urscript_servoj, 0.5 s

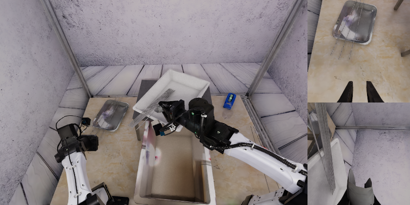R joints 53 83 77 -4 1 -90, 294 68 378, 63 76 -16, 10 13 99, 21. L joints 36 53 41 -40 24 24, 245 402 162, 69 0 -72, 5 -100 5, 20. Camera -150 43 883, 67 9 -74, 9 -100 -4
servoj([0.9248, 1.4528, 1.3417, -0.0618, 0.0171, -1.5679]) # right
rq_move(198) # right
servoj([0.6336, 0.9310, 0.7125, -0.6910, 0.4109, 0.4103]) # left
rq_move(202) # left

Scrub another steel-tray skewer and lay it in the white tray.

rq_move(207) # right
servoj([0.6997, 1.1493, 0.5809, -0.3305, 0.5480, 0.5652]) # left
rq_move(200) # left
